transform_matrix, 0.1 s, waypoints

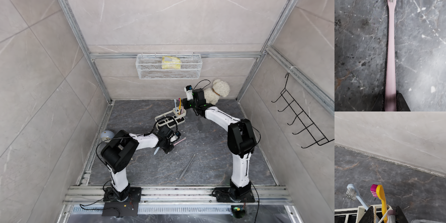R 547 -57 195, 76 43 -49, 43 -90 -12, 27. L 283 43 14, 23 -35 -91, -84 -55 -1, 13. Camera -135 56 877, 65 1 -76, 0 -100 -1
right matrix: 0.490 0.427 0.760 0.547 0.115 -0.896 0.429 -0.057 0.864 -0.123 -0.488 0.195; gripper: 0.027
left matrix: 0.497 -0.836 0.233 0.283 -0.761 -0.549 -0.345 0.043 0.417 -0.006 -0.909 0.014; gripper: 0.013

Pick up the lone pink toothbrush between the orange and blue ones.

right matrix: 0.496 0.428 0.756 0.548 0.120 -0.896 0.428 -0.057 0.860 -0.121 -0.495 0.191; gripper: 0.028
left matrix: 0.498 -0.836 0.229 0.282 -0.763 -0.548 -0.342 0.043 0.412 -0.005 -0.911 0.014; gripper: 0.000
